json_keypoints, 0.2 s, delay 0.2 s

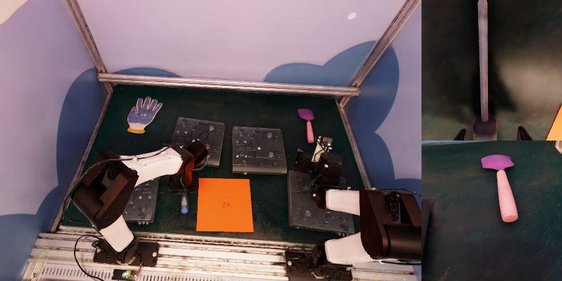R 375 -331 83, 88 -13 -45, -15 -99 -1, 98. L 221 143 24, -2 0 -100, 16 -99 0, 38. Camera -92 43 851, 55 2 -84, 6 -100 2
{"right": {"points": [268.8, -315.4, 137.3, 383.4, -272.5, 83.3, 365.9, -389.2, 82.3]}, "left": {"points": [223.3, 142.4, 144.4, 225.3, 114.0, 24.3, 216.2, 171.1, 24.5]}}

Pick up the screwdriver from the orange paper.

{"left": {"points": [222.7, 146.9, 138.3, 225.2, 119.0, 18.1, 216.3, 175.7, 18.5]}}
